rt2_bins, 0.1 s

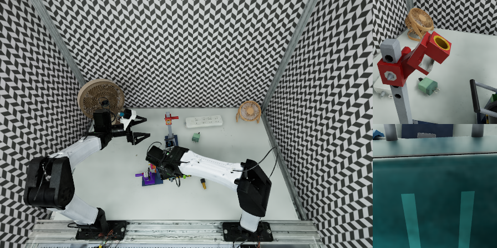R 222 -3 143, 39 1 -92, 22 -97 8, 82. L 383 140 244, 30 -93 -18, -95 -31 0, 92. Camera -114 -60 871, 64 1 -77, 1 -100 -1

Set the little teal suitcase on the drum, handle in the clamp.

0 131 129 130 129 127 126 67 128 128 128 128 128 128 0
